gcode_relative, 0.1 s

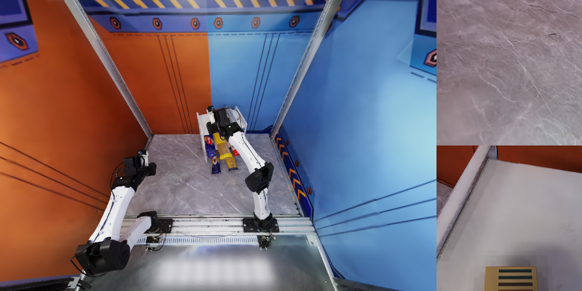R 489 -20 359, 75 42 -51, 49 -87 0, 28. L 285 344 210, 72 10 -69, 14 -99 0, 44. Camera -127 -67 890, 65 0 -76, -1 -100 -1

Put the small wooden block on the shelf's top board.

T1 G91 G1 X0.2 Y-0.3 Z-0.3 A0.0 B0.0 C0.0 S0.0
T2 G91 G1 X0.0 Y0.0 Z0.0 A0.0 B0.0 C0.0 S44.7
